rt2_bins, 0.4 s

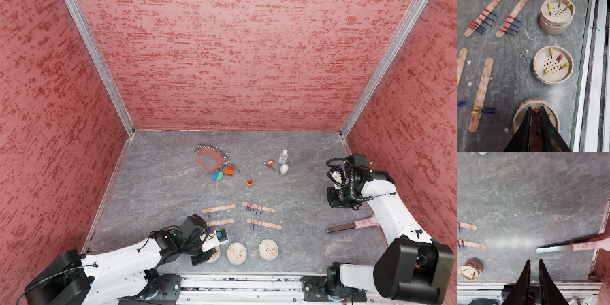R 255 -336 136, 21 0 -98, 0 -100 0, 12. L 118 100 35, 16 -58 -80, -97 -26 0, 13. Camera -124 56 882, 63 -1 -77, 1 -100 1

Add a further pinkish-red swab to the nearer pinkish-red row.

0 128 128 128 128 128 128 217 128 128 128 127 128 127 255
